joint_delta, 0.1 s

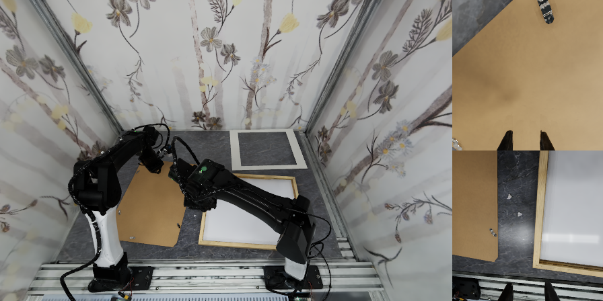R joints 58 107 103 -75 1 59, 204 28 174, 10 15 -98, -2 -99 -15, 23. L joints -5 124 102 -65 1 39, 431 271 55, 5 0 -100, -70 -71 -4, 21. Camera -60 -60 803, 64 -1 -77, -1 -100 1

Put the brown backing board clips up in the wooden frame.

R524557542503510466499 L547515533479502484501
